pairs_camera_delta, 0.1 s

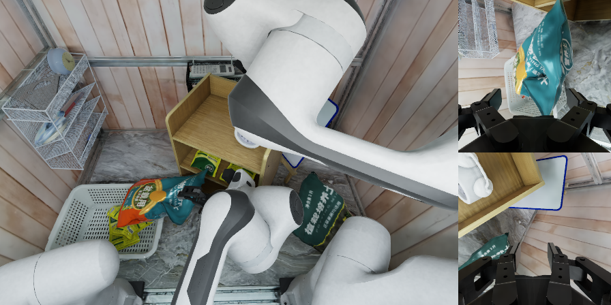R 158 -116 542, 49 20 85, 65 -73 -21, 36. L -109 146 702, -74 11 66, 58 61 55, 85. Camera 890, 0 -63 -78

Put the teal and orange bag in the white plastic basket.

R: position x=+0 y=+0 z=+0 | L: position x=+5 y=+5 z=+5 rotation rx=-0.2 ry=-1.4 rz=+1.6 grip=-1
